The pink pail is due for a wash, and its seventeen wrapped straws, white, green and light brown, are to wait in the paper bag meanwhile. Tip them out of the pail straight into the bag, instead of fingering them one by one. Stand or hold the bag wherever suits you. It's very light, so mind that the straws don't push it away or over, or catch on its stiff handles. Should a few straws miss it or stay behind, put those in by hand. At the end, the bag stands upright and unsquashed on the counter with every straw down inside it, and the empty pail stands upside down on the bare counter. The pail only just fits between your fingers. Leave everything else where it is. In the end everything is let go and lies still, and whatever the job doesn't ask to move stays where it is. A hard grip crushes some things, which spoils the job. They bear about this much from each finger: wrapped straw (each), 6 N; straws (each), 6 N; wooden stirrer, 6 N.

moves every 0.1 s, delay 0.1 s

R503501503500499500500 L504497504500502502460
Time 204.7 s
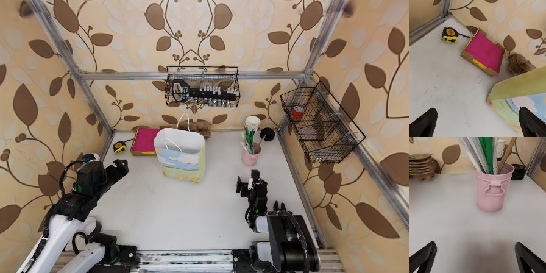C548 R551704365503532595600501496092 L404666355496554584580451535092

R506502506501497500500 L509493509500504503460
R516503514503493500500 L520483521500510508460
R521499521507489500500 L529472531501514512479
R524492530511484500500 L537464539502518516490
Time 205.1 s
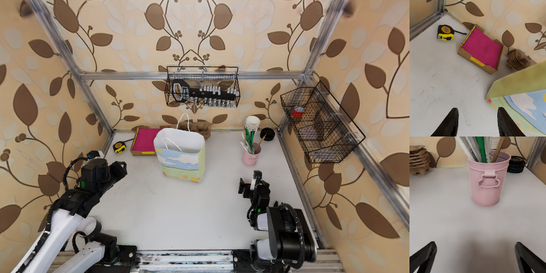C548 R556710366503536593600503495092 L408665359500556583584455531038

R520486534515479499500 L540463542503520518500
R517483536516476498500 L541465544502521520500
R514486535516475498500 L541464544503521521500
R509489533515475498500 L541469543502523522500
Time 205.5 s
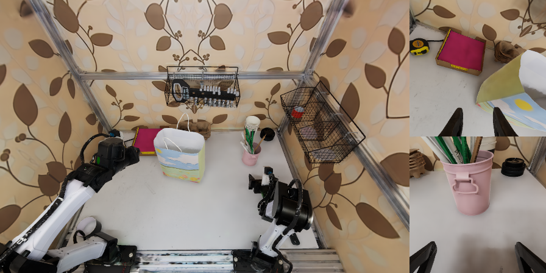C548 R570711377490529595599506509092 L424654376509558581595472509033

R505494530514475498500 L540477541501524523500
R498496524512477498500 L533487534499523521500
R494497520510479498500 L529493528499522519500
R491497513508484498500 L520497517498517515500
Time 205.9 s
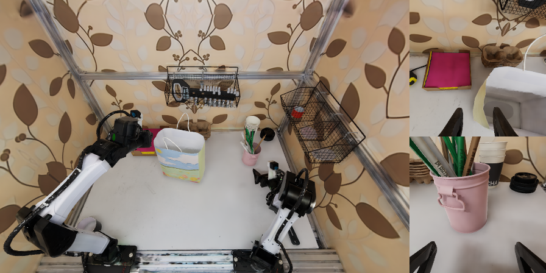C548 R573712386471519594596504528092 L435647389515559579599491488033

R492497509506488498500 L515499510499513512500
R494498503504492499500 L509500503499509508500
R496498502503495499500 L505500500499506505500
R498498501503497499500 L503500500499504502500
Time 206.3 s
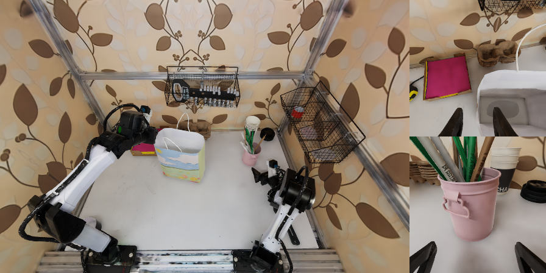C548 R571712388464516592593503536092 L438647392518561577598499479033

R500499501502498499500 L502499501
L502499502
L503499501
L502499501
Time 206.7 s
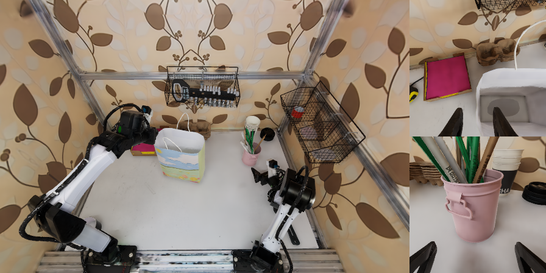C548 R571712388462515591593503538092 L439647392518562577597500477033

hold
hold
hold
hold
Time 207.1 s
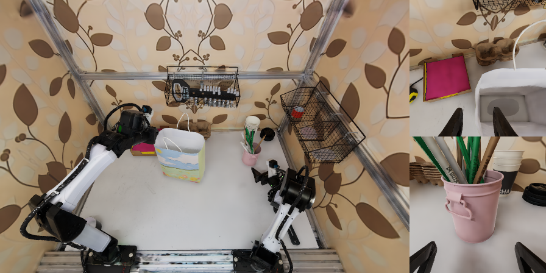C548 R571712388462514591592502539092 L439647392519562576597500476033

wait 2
R498501504500499500500 L500502502500500500489
R497502507 L500505503500500500489
R493504515500497500500 L500510505500500500495
R489506520500496500500 L500515508
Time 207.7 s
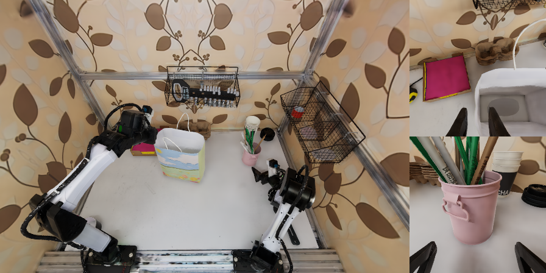C548 R572712390461514591592501539092 L439647392519562576597500475022

R484507525500494501500 L501520511
R482509525499494502500 L500524513
R483509524499495502500 L500524514
R483509523498495503500 L499522514
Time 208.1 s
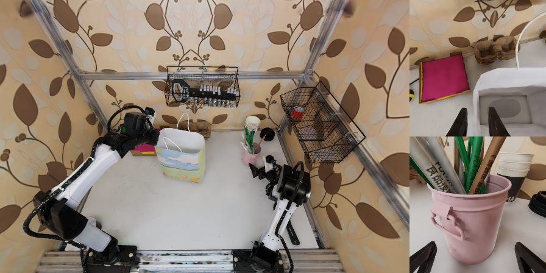C548 R569713398456511589590498544092 L440653394520563575597500475022

R484508521498496504500 L500519513
R485507520498496504500 L500517513
R488506516498497504500 L499514511
R490505513498498504500 L498513509
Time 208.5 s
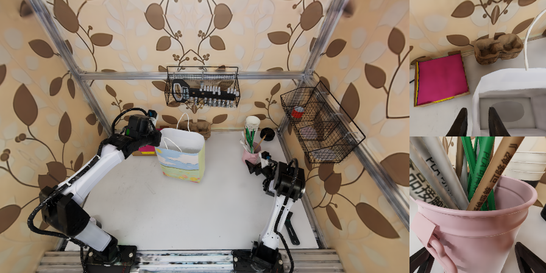C548 R564714405451509587587497549092 L441658397520563575597500475022

R492504509497499504500 L498510507
R493504506497500503500 L497509506
R494503504497500503500 L497508505
R495504503497500503500 L497507503
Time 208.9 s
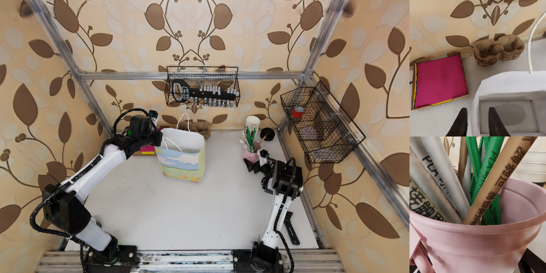C548 R563714407449508586586498551092 L442659399520562576597500475022

R496504502497501503500 L496508502
R496504502497501503500 L496508502
R496504502497501502500 L496508502
R496503501497500502500 L497506501
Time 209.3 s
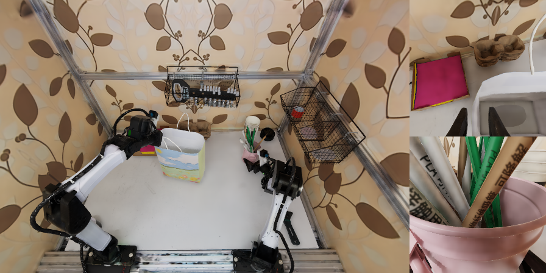C548 R563715408449508586586499551092 L441660399520562576597500475022

R497503501497500502500 L499503501
R499503501
R499503500
hold
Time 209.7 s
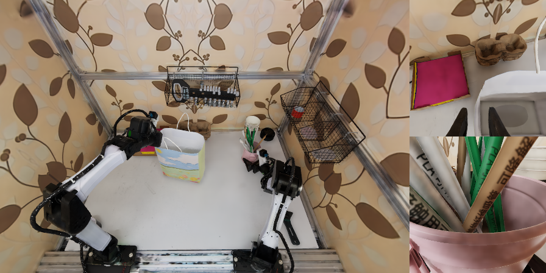C548 R562715408449509586586501551092 L441661399519562576597500475022

hold
hold
hold
hold
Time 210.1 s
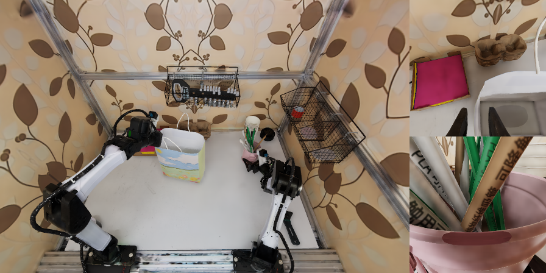C548 R562716408449510586586502551092 L441661399519562576597500475022

hold
R500499500501500499495 L500500500499500501495
R500499500501500499495 L500500500499500501495
R500499500501500499490 L500500500499500501490
R500499500501500500495 L500498499499500500491
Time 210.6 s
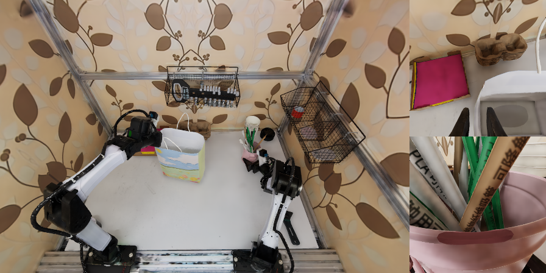C548 R562716408450510586586502551090 L441662400519562576597500475016

R500499500501500500495 L500496499500500500493
R500499500501500500495 L500496499500500500495
R499494499500501499505 L500493499500501501495
R498490498500501498500 L501489498501502501495
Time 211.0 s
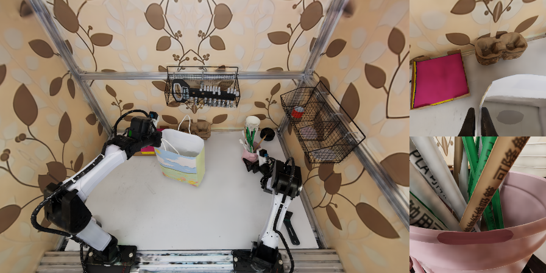C548 R562716408450510586586502551090 L441662399519563575597500475005

R495477493499503496500 L502476496502505503500
R491464489498505494500 L502466494503507505500
R486450481497507491500 L501454492505510510505
R484437479499508487500 L499451488505512514500
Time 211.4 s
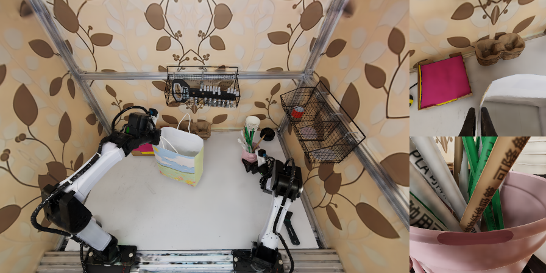C548 R559713405452516586588504548090 L441654399519563576596505471005

R482436472500509484500 L496458486504513520500
R480443467498510483500 L493465485504514524500
R478459460495510483500 L489476487502513528500
R478470456493510483500 L486483489502513531500
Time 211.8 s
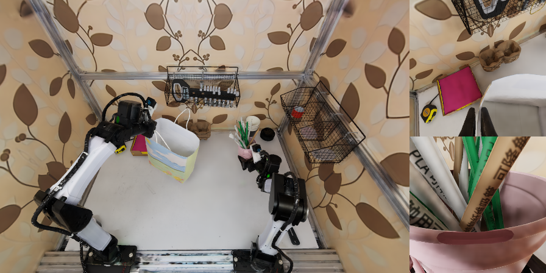C548 R549692394461524589590491542090 L438636396518560578588526460005

R479478453493510482500 L485489492501512533500
R480481452493510481500 L485494493500512534500
R481483450495509480500 L486499495499512534500
R482484449496508479500 L486503496498512534500
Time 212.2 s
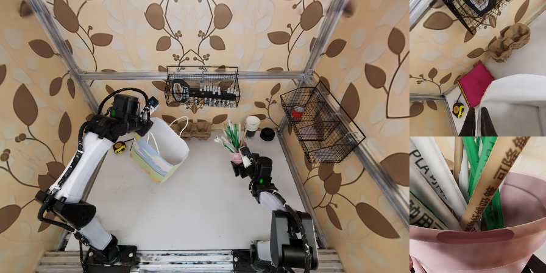C548 R538685381469535588590480540090 L435632395511562578573548452005

R485486447497507478500 L488509498496512534500
R487487447498507477500 L491512499495512533500
R491488446500506477500 L496518499493513532500
R494488447501506476500 L500522498492514530500
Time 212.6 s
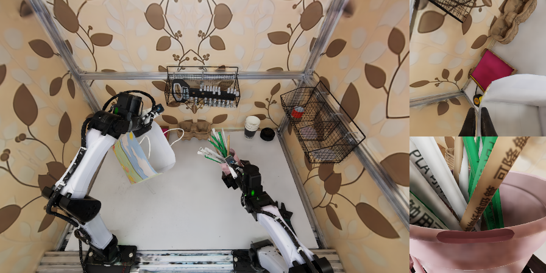C548 R526679363475543587583464542090 L432634395500567574548565441005

R497487450503505476500 L506525495491515528500
R499485453505504475500 L511526493490516526500
R500481460508503475500 L519527488489518522500
R500476466511502477500 L524528484489518520500
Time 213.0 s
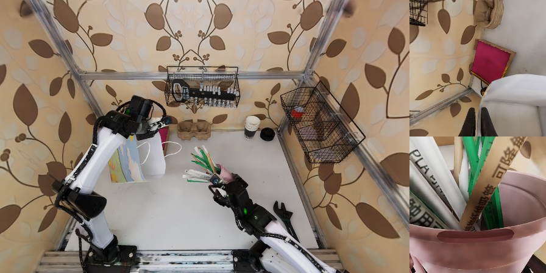C548 R516680343480550584564442550090 L436643394493574566516567427005

R498476471514502478500 L529524478489519516500
R496479474516501479500 L532522473489519514500
R496481481517502483500 L529519473490516511500
R499481487517503487500 L526516474491514509500
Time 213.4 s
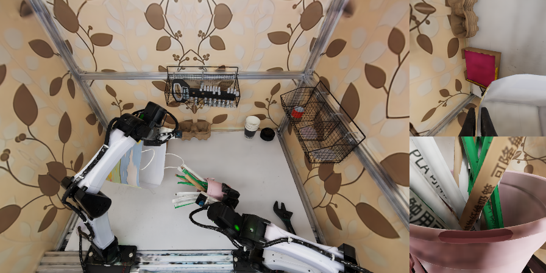C548 R510679331481548585542425552090 L445649388495579561495561421005

R503480495515505493500 L518511480494510506500
R505477499513506498500 L512506484496507504500
R507476504511507503500 L506504490497504502500
R507476505509507505500 L502503493498502501500
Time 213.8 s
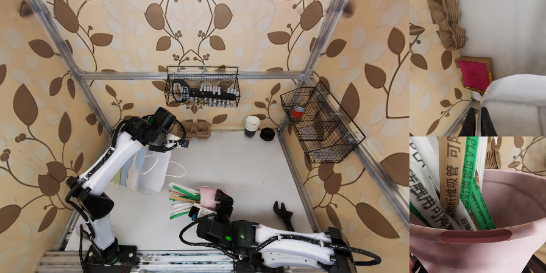C548 R507681327485544588527416547090 L452651382497582557483556419005

R507478506508507506500 L500502495
R507479505507506506500 L501502496
R506479505506506506500 L501502496
R505480505506505506500 L501502496
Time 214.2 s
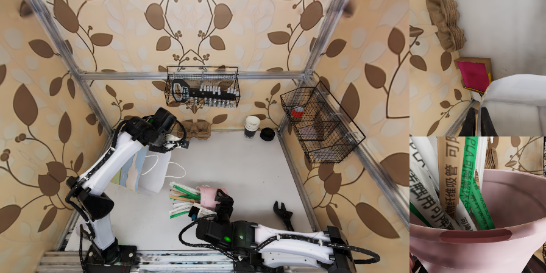C548 R508680327487542590527414544090 L452652382497583556482555418005

R505482505505505506500 L500502496
R504488503504503504500 L500502497
R503493502502502503500 L500501497
R501497501 L499499498
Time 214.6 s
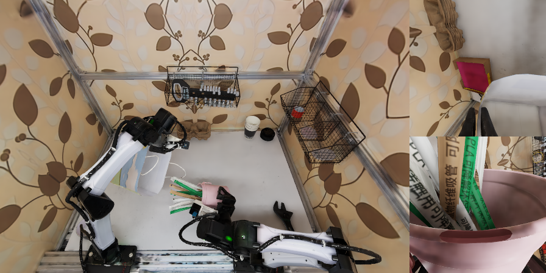C548 R509675328488538592532414540090 L452653382497583556481554418005

L499498498
L499498499
L499497499
L499497499
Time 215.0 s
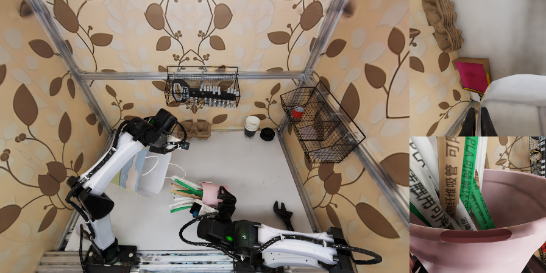C548 R509675328488537592533414539090 L452653381496583555481554418005

L499497499
L499497499
L500497500
hold
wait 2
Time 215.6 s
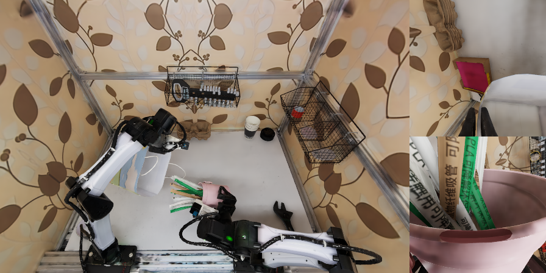C548 R509675328488537592533414539090 L452652381497583555481554418005

R497498502500500499500
R495495504500501498500 L500499501501499499500
R489489509501502495500 L500497500503497497500
R485485514501503493500 L500496500505495496500
R482482518502503490500 L499494500506494495500
R480482519502503488500 L499492502508493494500
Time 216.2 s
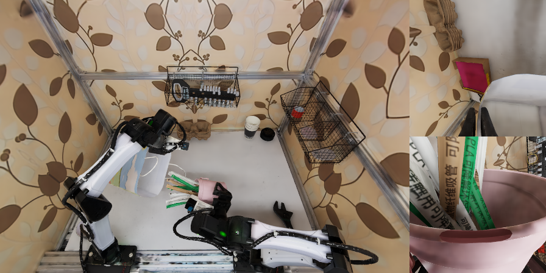C548 R505671331492537593532413537090 L452652380497583556482555418005

R479483520503503487500 L498491504509492495500
R479484520503503485500 L498492504509492496500
R481485522504504484500 L497490505509491496500
R483485523504504483500 L495490505508490497500
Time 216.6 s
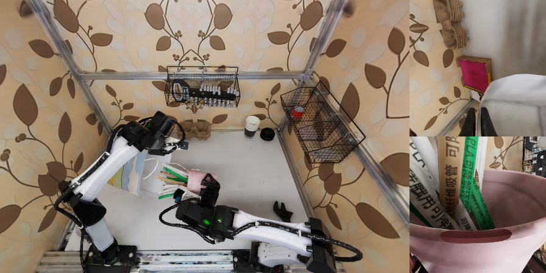C548 R495664339500536593523409535090 L452650379498579561489561421005

R483486523504503481500 L491490505507489497500
R483486522504501479500 L487491505506488496500
R482485519504500478500 L483492504504486495500
R482484517505499478500 L479492503503486494500
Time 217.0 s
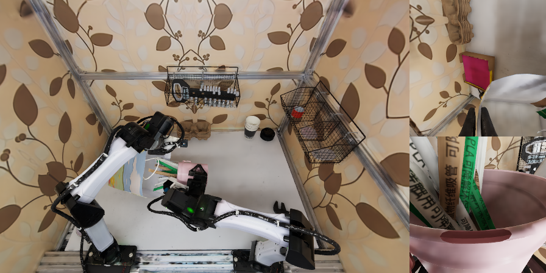C548 R489660345506533594512406532090 L450648379496577564495564423005

R487486512504500480500 L480494502502487495500
R492489509503500483500 L481495503502488496500
R499494505502501487500 L486497502501491497500
R504499503501501490500 L490498502501494498500
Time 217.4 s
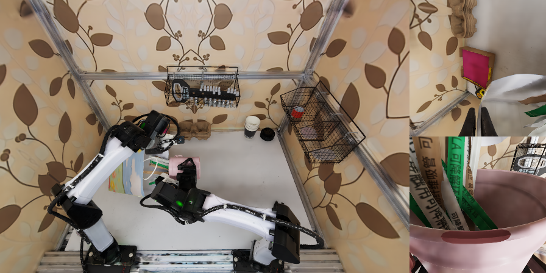C548 R483656349509529595499404529090 L447647379494577564505564424005

R506502502500501491500 L492498503501495499500
R505503501500501492500 L493498503502496499500
R505503501500501493500 L494498503502496499500
R504504501500501494500 L494498503502496499500
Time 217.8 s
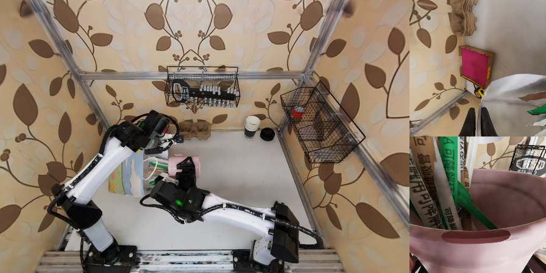C548 R483655350509528596496404528090 L446647379493577564507564424005

R504504501500501495500 L495499503501497500500
R503504500500501496500 L497500503
R502503500 L498500502
R501503500
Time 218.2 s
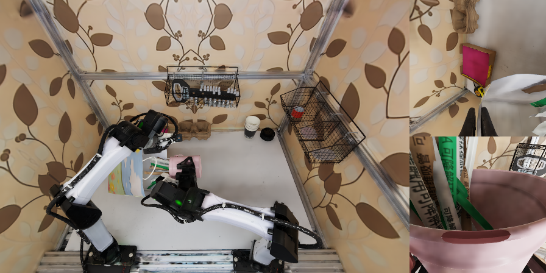C548 R484655350511527596492404528090 L444646379492576564509565424005

R501502500
hold
hold
hold
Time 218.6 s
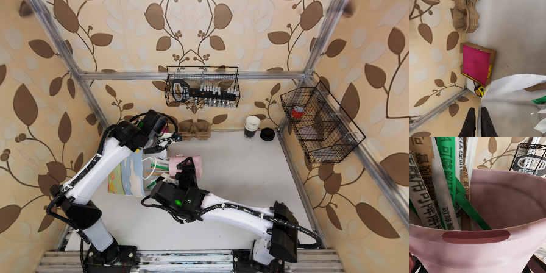C548 R484655350512527596491404528090 L444646379492576564509565425005

hold
hold
hold
hold
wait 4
